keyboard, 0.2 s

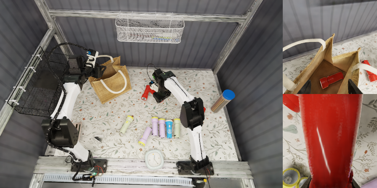R 134 885 500, 0 100 -1, 80 1 60, 45. L -239 675 608, 42 47 78, 90 -8 -44, 51. Camera 968, 0 85 53, 100 0 0

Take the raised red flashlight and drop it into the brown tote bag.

R> a8 r18 s10 k1 j5 x45 L> d16 r5 s18 k4 e3 l3 z2
